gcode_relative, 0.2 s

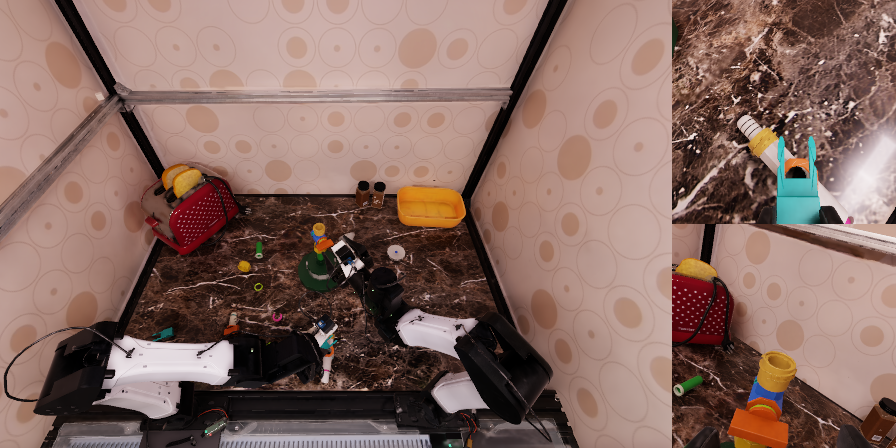R 330 -62 231, 83 55 5, 51 -80 31, 61. L 122 -20 95, 44 -51 -74, -76 -65 0, 20. Camera -131 -52 878, 64 -1 -77, -1 -100 1

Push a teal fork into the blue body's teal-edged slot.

T1 G91 G1 X-2.1 Y-0.4 Z-5.1 A4.0 B2.2 C-0.5 S62.4
T2 G91 G1 X-0.4 Y-0.4 Z-0.4 A0.0 B0.0 C0.0 S7.4
